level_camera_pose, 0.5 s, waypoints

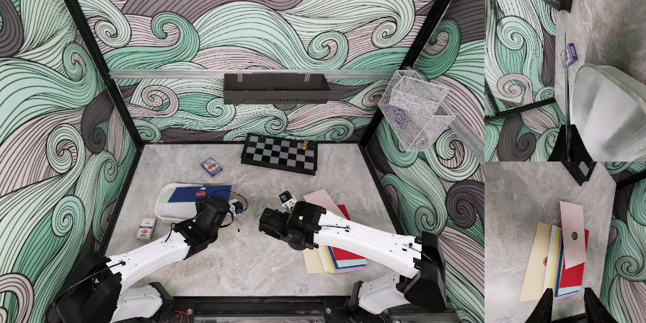R 205 688 337, 39 73 57, 77 -59 23, 33. L -124 731 445, -14 45 88, 8 89 -44, 3. Camera 884, 0 76 65, 100 0 0
R551672334539573557577441523033 L469683361486545588508589456003

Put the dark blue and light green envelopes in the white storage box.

R551672334539573557578441522034 L464693363496550586528584453000
